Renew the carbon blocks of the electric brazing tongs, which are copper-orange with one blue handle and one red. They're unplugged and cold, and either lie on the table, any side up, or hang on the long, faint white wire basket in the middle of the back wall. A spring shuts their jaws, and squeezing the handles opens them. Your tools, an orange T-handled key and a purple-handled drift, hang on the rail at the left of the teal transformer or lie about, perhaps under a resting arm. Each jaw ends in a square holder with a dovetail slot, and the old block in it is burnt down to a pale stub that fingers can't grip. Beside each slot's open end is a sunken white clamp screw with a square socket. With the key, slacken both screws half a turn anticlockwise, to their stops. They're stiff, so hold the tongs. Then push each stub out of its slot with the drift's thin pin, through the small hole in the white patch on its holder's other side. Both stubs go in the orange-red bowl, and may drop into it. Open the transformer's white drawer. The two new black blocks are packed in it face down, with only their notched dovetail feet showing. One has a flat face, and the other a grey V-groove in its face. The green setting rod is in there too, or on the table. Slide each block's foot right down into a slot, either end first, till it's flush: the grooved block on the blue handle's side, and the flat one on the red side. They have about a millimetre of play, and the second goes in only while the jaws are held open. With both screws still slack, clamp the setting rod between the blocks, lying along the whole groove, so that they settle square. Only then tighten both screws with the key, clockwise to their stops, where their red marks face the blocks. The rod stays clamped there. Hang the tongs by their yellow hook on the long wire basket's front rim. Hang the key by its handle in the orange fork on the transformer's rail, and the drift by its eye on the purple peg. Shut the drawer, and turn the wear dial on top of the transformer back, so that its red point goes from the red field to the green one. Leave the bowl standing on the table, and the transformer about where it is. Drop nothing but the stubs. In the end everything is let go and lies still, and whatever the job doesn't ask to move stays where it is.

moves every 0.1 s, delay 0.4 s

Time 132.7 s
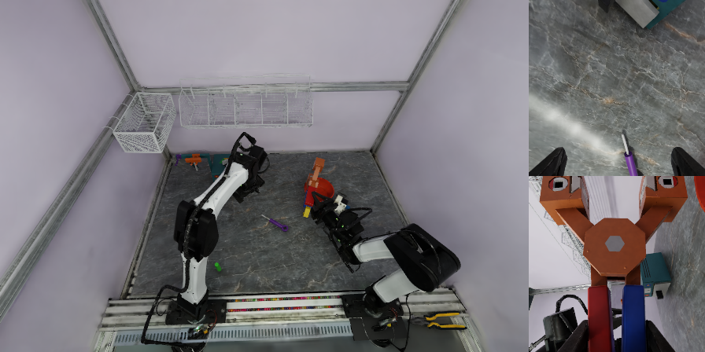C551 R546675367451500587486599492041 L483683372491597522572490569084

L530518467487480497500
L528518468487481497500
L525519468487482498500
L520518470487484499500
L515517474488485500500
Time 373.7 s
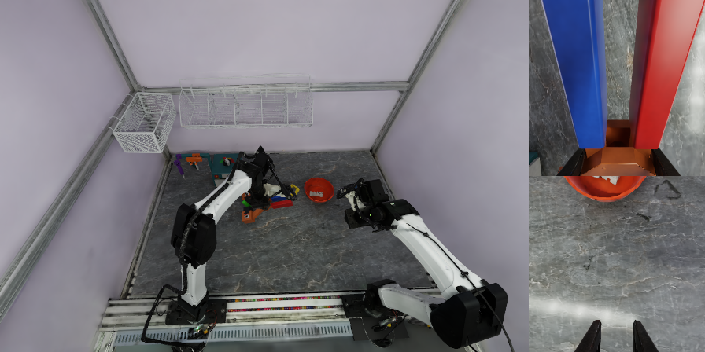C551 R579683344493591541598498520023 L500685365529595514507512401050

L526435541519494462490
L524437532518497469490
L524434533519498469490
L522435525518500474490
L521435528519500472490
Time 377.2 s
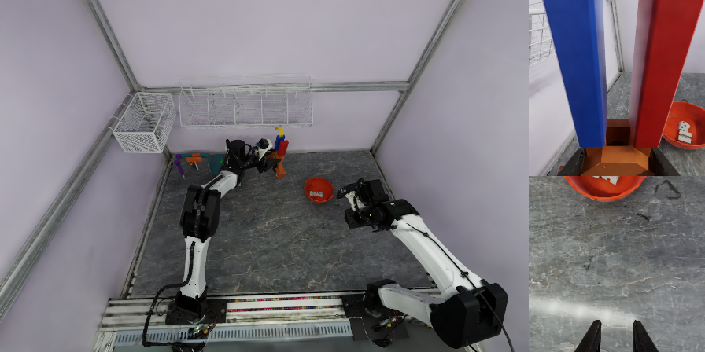C551 R579683344493591541598498520023 L513667413590513541539515409050

L500498505504498499490
L500498505504498499490
L500497505504498499490
L500497505504498499490
L500496505505498499490
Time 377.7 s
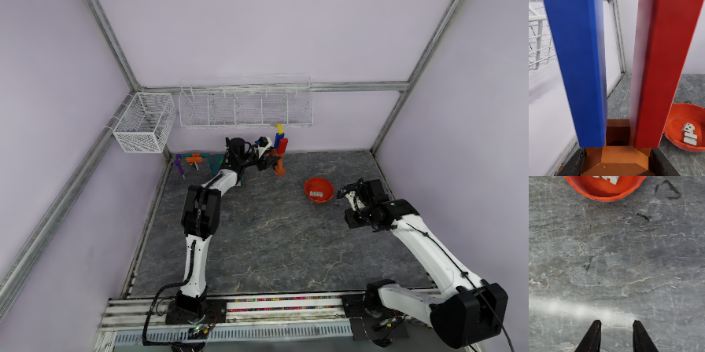C551 R579683344493591541598498520023 L513666415590512541539516409050

L500494504504499499490
L500494503504499499490
L500495502
L500497501
hold
hold
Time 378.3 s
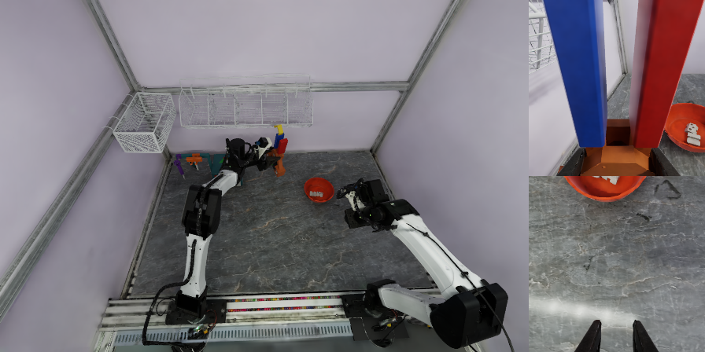C551 R579683344493591541598498520023 L513666416590511542540518410050

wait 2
L499501508
L499502515499501500490
L498504521498502500490
L496509521496502501490
L496514517494503501490
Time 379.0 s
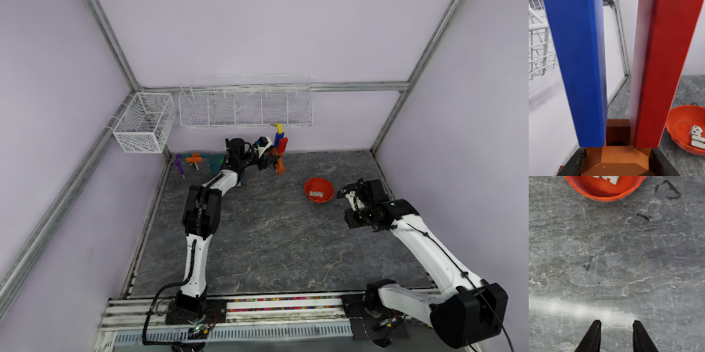C551 R579683344493591541598498520023 L513665416590509543541520411050

L497517514493503501490
L499518509493504501490
L500518506494504501490
L500517503494504501490
L500516502495504501490
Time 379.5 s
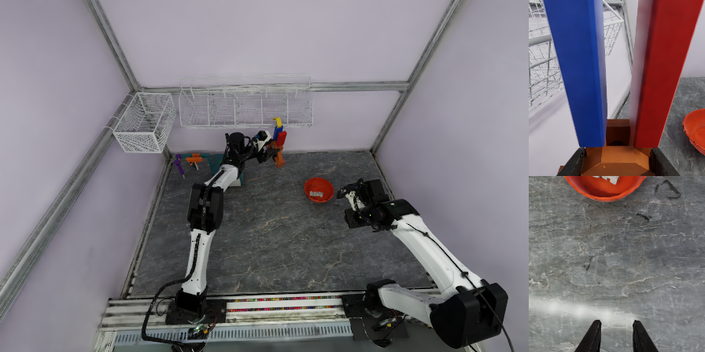C551 R579683344493591541598498520023 L512664426590506543541523412050

L499516501495503501490
L499516500496503501490
L498516499496503501490
L499515498496503501490
L498513498497503501490
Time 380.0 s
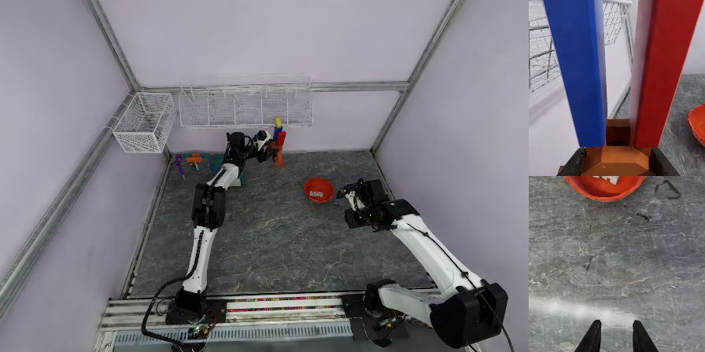C551 R579683344493591541598498520023 L512668430591507542539521410050

L498511498497503501490
L499511497498503501490
L499510497498503501490
L499509497498503501490
L499508497498503501490
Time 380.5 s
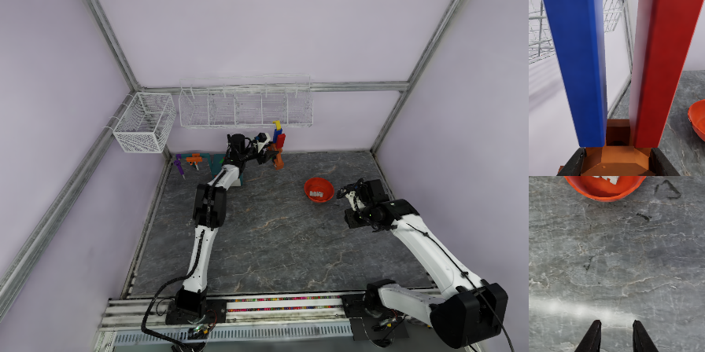C551 R579683344493591541598498520023 L512673430591508541539519410050

L499506497499503501490
L499505497
L499505496
L498505497
L499505497
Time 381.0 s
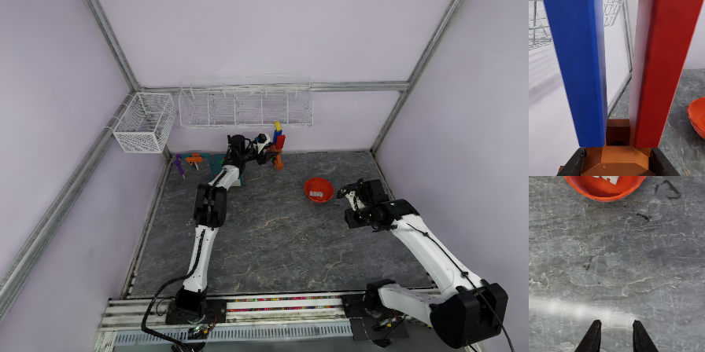C551 R579683344493591541598498520023 L512674431591509540538518409050

L499505497
L500505497
L501506498
L501506498
L501505498
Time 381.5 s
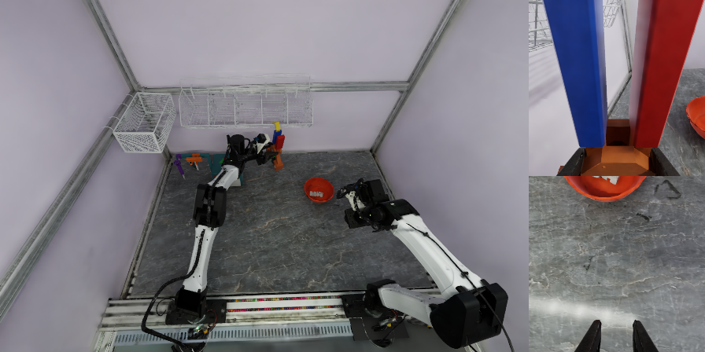C551 R579683344493591541598498520023 L512674430592509539537519409050

L501505498
L501505498498501500540
L501505498498501500540
L501504499498500500532
L500504502497498500500
L495503501497497500500
L492502500497497500500
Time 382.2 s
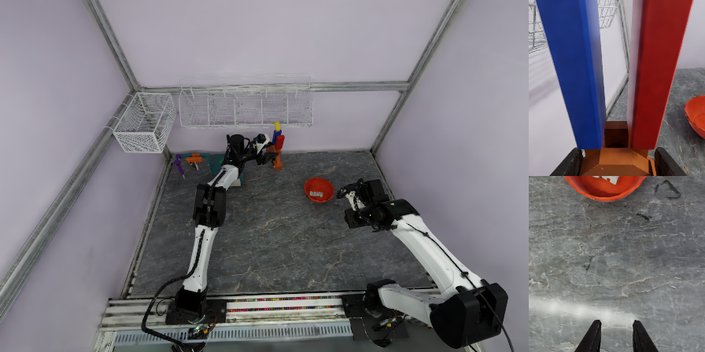C551 R579683344493591541598498520023 L512674430592508537535520408073

L482500497497497500500
L474497493497497500500
L468489490498497500500
L466479489
L468478488499494501500
